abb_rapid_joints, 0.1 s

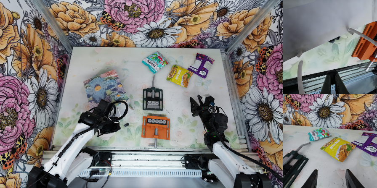R joints 3 65 12 42 -17 1, 330 -242 151, 92 32 -20, 32 -95 -7, 43. L joints -20 67 44 -59 22 -33, 161 174 95, -3 -40 -92, 20 -90 38, 9. Camera 58 51 912, 35 0 -94, 4 -100 1
T_ROB_R: MoveAbsJ [2.6,65.2,11.8,41.5,-16.6,1.4], vmax, fine, tool0;
T_ROB_R: g_MoveTo 43.4;
T_ROB_L: MoveAbsJ [-19.8,67.4,43.6,-59.3,22.5,-33.4], vmax, fine, tool0;
T_ROB_L: g_MoveTo 8.8;

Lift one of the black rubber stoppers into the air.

T_ROB_R: MoveAbsJ [5.1,62.1,10.9,39.1,-29.5,1.7], vmax, fine, tool0;
T_ROB_R: g_MoveTo 42.4;
T_ROB_L: MoveAbsJ [-17.2,70.7,45.7,-53.1,38.2,-31.1], vmax, fine, tool0;
T_ROB_L: g_MoveTo 5.6;
